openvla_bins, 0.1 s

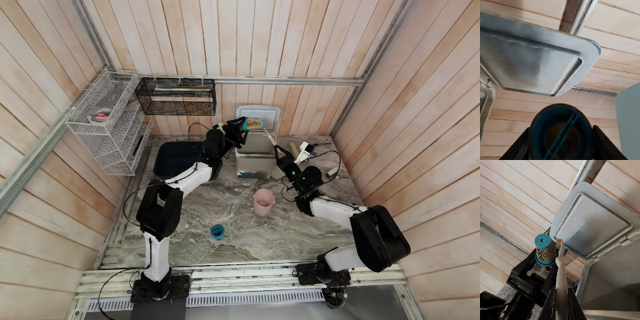R 149 -47 780, -45 -81 37, 35 22 91, 9. L 19 -147 813, 61 -68 41, -24 -65 -72, 56. Camera 865, 3 -62 -79

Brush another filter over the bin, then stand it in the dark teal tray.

128 128 129 130 134 124 0 128 128 127 131 126 130 43
